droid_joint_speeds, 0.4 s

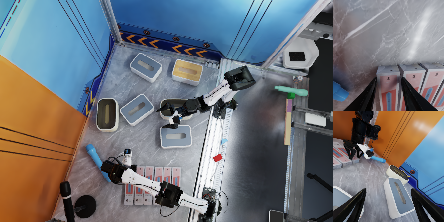R joints 35 82 23 52 5 -29, 338 -91 174, 87 48 -10, 46 -73 50, 93. L joints -10 141 128 -78 8 70, 457 198 46, -5 -13 -99, -98 -17 7, 51. Camera 250 190 1299, 6 -28 -96, -98 -20 0

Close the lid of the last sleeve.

[0.00, 0.00, 0.00, 0.00, 0.00, 0.00, 0.00, 0.00, 0.02, 0.04, -0.03, 0.00, 0.00, 0.29]
